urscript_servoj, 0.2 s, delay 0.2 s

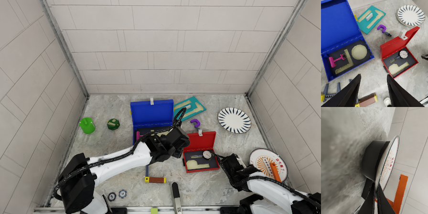R joints 19 61 14 -35 58 -11, 167 -400 56, 34 -78 -52, 24 -47 85, 4. L joints -56 89 69 -33 -20 -26, 266 -3 172, 59 -27 -76, -41 -91 1, 57. Camera -122 66 886, 65 -1 -76, -1 -100 1
servoj([0.3350, 1.0721, 0.2513, -0.6152, 1.0164, -0.1866]) # right
rq_move(243) # right
servoj([-0.9760, 1.5546, 1.1959, -0.5805, -0.3568, -0.4602]) # left
rq_move(95) # left

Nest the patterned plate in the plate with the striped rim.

servoj([0.3634, 1.0357, 0.3333, -0.5713, 0.9650, -0.2503]) # right
rq_move(255) # right
rq_move(96) # left
